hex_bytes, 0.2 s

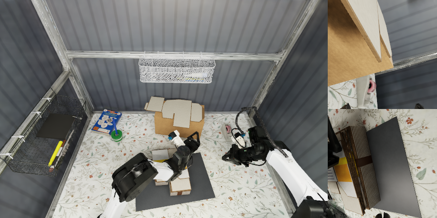R 290 729 373, -56 79 26, 78 61 -17, 0. L 159 738 500, 47 5 88, 33 -94 -12, 59. Camera 902, 0 72 69, 100 0 0

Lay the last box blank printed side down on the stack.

800800800800800800FFF7EE7FE7FB8008008005B5
